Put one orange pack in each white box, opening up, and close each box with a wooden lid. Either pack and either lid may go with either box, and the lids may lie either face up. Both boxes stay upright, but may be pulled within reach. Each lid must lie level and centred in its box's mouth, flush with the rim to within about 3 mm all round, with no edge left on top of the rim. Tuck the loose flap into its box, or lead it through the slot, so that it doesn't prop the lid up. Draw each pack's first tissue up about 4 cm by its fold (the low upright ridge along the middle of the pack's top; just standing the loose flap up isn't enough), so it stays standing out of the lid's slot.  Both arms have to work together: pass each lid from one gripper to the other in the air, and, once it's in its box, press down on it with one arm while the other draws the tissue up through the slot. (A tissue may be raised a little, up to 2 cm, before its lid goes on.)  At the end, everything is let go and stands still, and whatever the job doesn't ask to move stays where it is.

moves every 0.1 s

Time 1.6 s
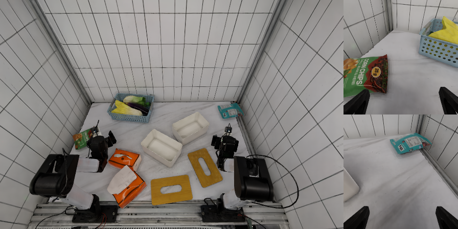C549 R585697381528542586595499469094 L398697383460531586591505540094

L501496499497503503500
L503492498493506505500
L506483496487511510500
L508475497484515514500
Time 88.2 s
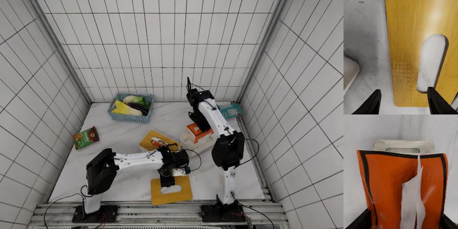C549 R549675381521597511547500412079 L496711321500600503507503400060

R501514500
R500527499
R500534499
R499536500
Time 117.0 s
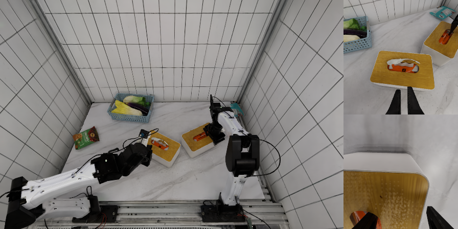C549 R565698373500600504545504411068 L477664344530555578591508459005

hold
hold
hold
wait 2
R497495498 L507500503
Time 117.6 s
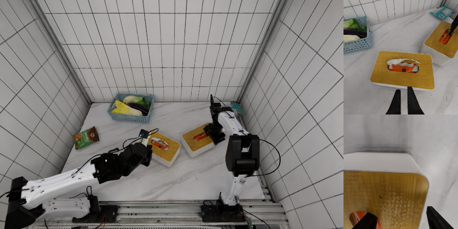C549 R566698373500600503544503410068 L478664344530555578591508459005

R493489496 L513500507
R490477495 L533500515
R488466494 L548502523
R479465494499500500500 L563503529
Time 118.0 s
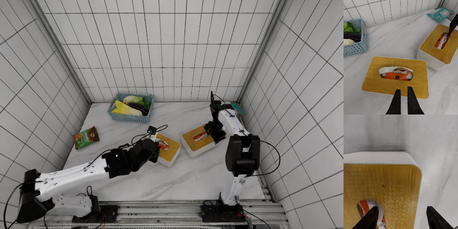C549 R565692373501600503543502410068 L488664349530555578591508459005

R471469493496500500500 L568502532
R470483501495500501500 L569507532
R473498510494501501500 L567513532
R480508514495502501500 L559532529
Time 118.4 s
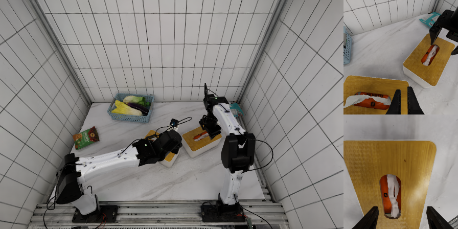C549 R558687377502600501543500410068 L511666359532555578590508458005

R483509513497501501500 L554547527
R486502506499500501460 L546556523
R489497502500500501460 L542555522
R492496499500499501463 L532540517
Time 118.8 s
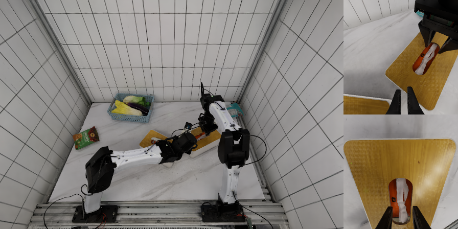C549 R556689380502600499542498409026 L526683366530557577590510458005

R493497498500499501484 L523526513502498497500
R493499498500499501491 L513512508502498497500
R493499498 L507505506502498498500
R493499498 L503505504
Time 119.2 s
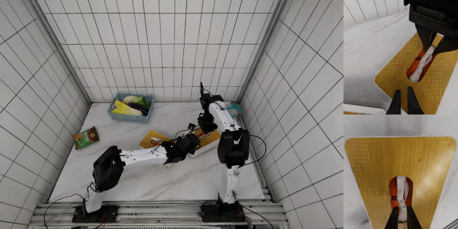C549 R555688380502600499542498409014 L530686368532555577590507458005

R495499499 L502508503
R497499499 L500510503
L500510503
L499510502
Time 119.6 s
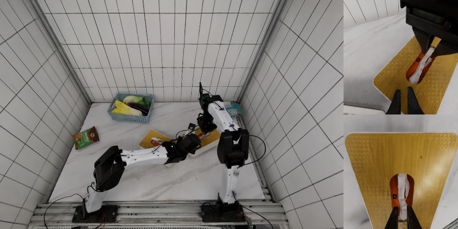C549 R555688380502600499542498409014 L530687368531554578591507458005

L499507501
L499503501
hold
hold
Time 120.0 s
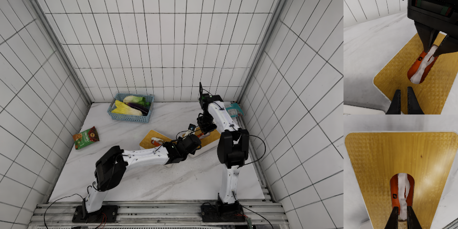C549 R554688380501600498542498409014 L530688369530555578591508459005

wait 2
L500504500
L500510500
L500517500
L499524499
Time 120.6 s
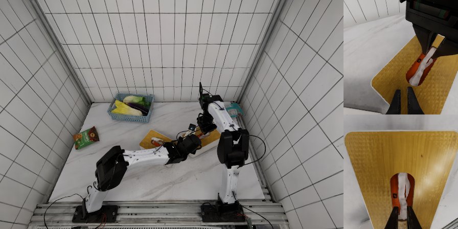C549 R554688380501600498542498409014 L531688369531553579591507459005

L498525498
L497526498
L497522498
L497521498
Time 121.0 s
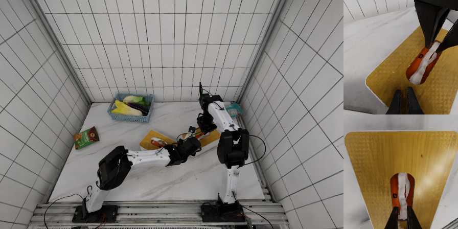C549 R554688380501600498542498409014 L531694369531553579591507459005

L496520497
L496521497
L496523497
L495526497497500503500
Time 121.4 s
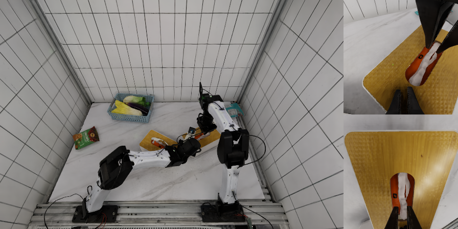C549 R554688379501600498542498409014 L532694370532551580592506460005

L495526496497501504500
L493527495496501505500
L492527494496501506500
L492528493495501506500
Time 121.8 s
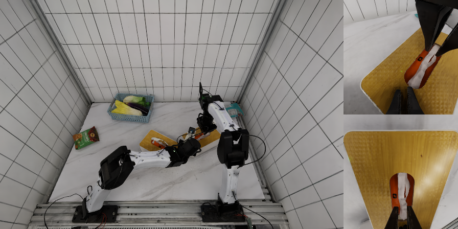C549 R554689379501600498542498409014 L533694370532550581592504461005

L492528493495502507500
L491528493495502507500
L491529493495502507500
L491529493495502507500
L491529493495502508500
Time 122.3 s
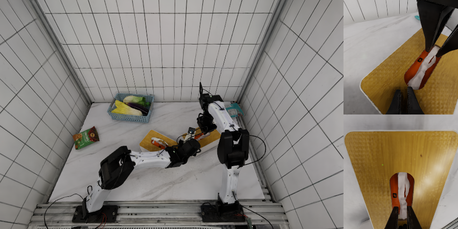C549 R554688379501600499542498409014 L533694370532548581592503462005

L491528493494502508500
L491527493494502509500
L491527493494502509500
L491526493494502509500
L491527493494502509500
L491526493494502509500
L491526493494502509500
R499503500 L491526493494502509500
R497505500 L491526493494502509500
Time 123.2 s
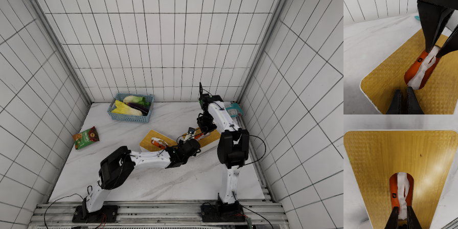C549 R554689379501600498542497410014 L533694370532548582592503462005

R497506501 L491526493494502509500
R496506503501499501500 L491525493494502509500
R496507505 L491525493494502509500
R496507505 L491525493494502509500
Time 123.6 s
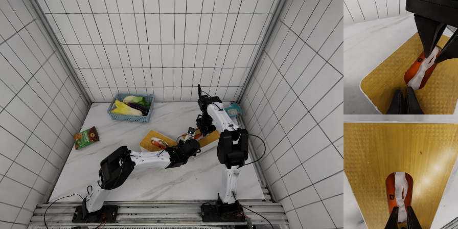C549 R553691378501600496543496410014 L533694370532548582592503462005

R496508505 L491525493494502509500
R496508506 L491525493494502509500
R497508506 L491524493494502509500
R498508506 L491524493494502509500
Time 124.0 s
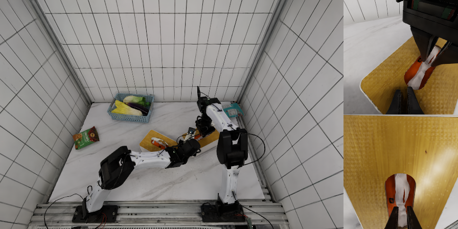C549 R553693378501600496544496410014 L533694370532548582592503462005

R498509506 L491524493494502509500
R498507506 L491524493494502509500
R498507506 L491523493494502509500
R498510506 L491523493494502509500
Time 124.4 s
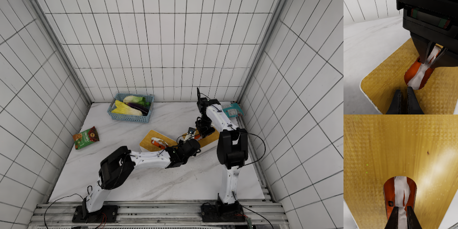C549 R553694378501600497544497410014 L533694370532548582592503462005

R498511506 L491523492494502509500
R498513506 L491523493494502509500
R500500500500500500500 L491523493494502509500
L492521493494502508500
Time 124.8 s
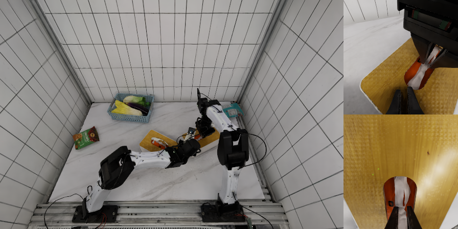C549 R553694378501600498544498410014 L533694370532548582592503462005

L491521493494502508500
L491521493495502508500
R500497501 L491520494495502508500
R500494501 L491520494494502508500
R499494504 L491520493494502508500
R498495509 L491520493495502508500
R498498509 L491519493495502508500
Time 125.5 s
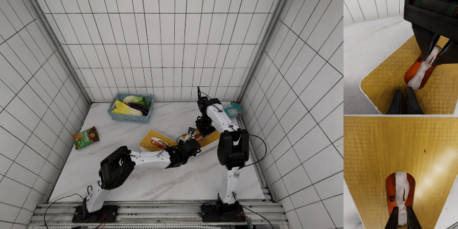C549 R553692378501600499544499410014 L533694370532548582592503462005

R498502506 L491519493494502508500
R499507504 L491519494494502508500
R499508504 L491519493495502508500
R499508504 L491518493495502508500
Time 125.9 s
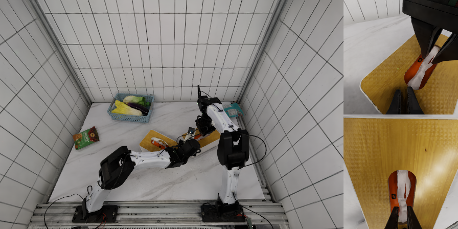C549 R552691378501600499544499410014 L533694370532548582592503462005

R499507505 L491518493495502508500
R499506504 L491518493494502508500
R500503503 L491518494494502508500
L491517493495502508500
